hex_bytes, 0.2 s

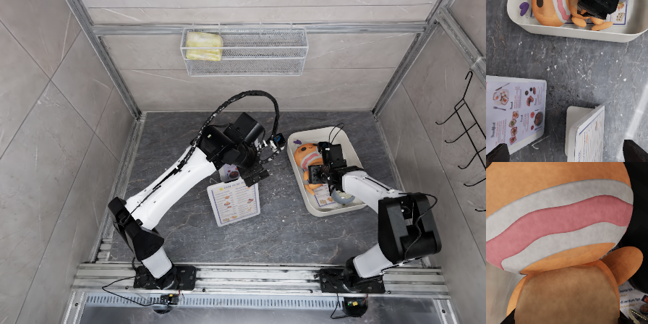R 275 862 475, -3 85 53, 100 -1 7, 60. L 28 651 393, 39 86 31, 37 16 -91, 91. Camera 932, -2 85 52, 100 2 0

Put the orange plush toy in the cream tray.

7CD7FF843800800800CB1800800800800800800048
